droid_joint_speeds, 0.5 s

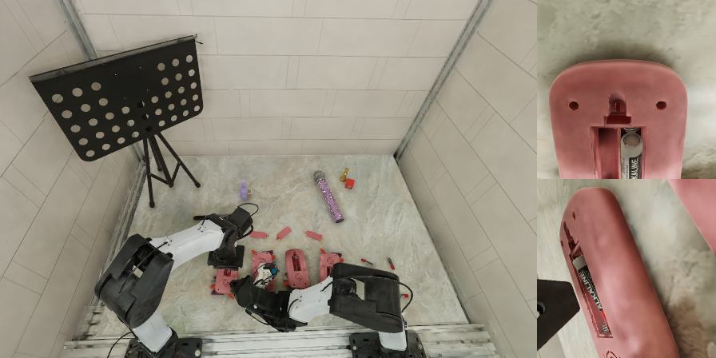R joints 75 115 48 30 23 108, 179 127 32, 56 61 -56, -39 -41 -83, 0. L joints -34 97 57 -50 -1 -31, 232 145 48, 2 0 -100, -8 -100 0, 18. Camera -106 53 902, 63 -4 -78, -3 -100 3

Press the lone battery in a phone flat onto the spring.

[0.00, 0.00, 0.00, 0.00, 0.00, 0.00, 1.00, 0.05, 0.10, 0.13, -0.10, 0.04, 0.03, 1.00]
